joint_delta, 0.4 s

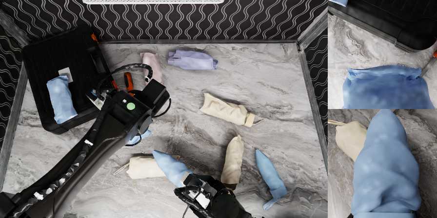R joints 51 57 25 -10 1 0, 190 -77 113, 48 57 -67, 76 -64 1, 52. L joints -37 120 109 -79 -31 -89, 376 137 155, 29 43 -86, 80 -60 -3, 55. Camera 205 -3 754, 32 0 -95, 0 -100 0

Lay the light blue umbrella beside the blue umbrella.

R499491502519498501459 L501486499500487507460
